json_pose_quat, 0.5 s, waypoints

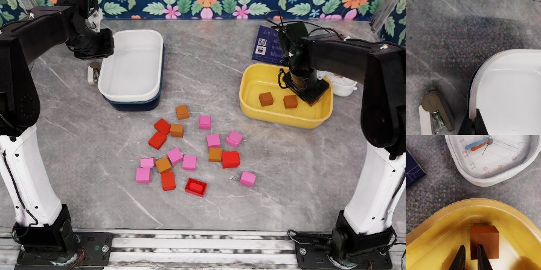R 411 -286 38, 27 -37 -89, -79 -61 2, 15. L 520 280 82, 50 -12 -86, 2 -99 15, 6. Camera -90 -6 701, 48 1 -88, 1 -100 -1
{"right": {"position": [0.411, -0.286, 0.038], "rotation": [0.111, 0.874, -0.425, 0.209], "gripper": 0.015}, "left": {"position": [0.520, 0.280, 0.082], "rotation": [0.068, 0.964, 0.029, 0.256], "gripper": 0.006}}

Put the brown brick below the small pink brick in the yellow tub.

{"right": {"position": [0.403, -0.279, 0.081], "rotation": [0.113, 0.894, -0.385, 0.197], "gripper": 0.050}, "left": {"position": [0.515, 0.285, 0.082], "rotation": [0.068, 0.964, 0.047, 0.253], "gripper": 0.000}}
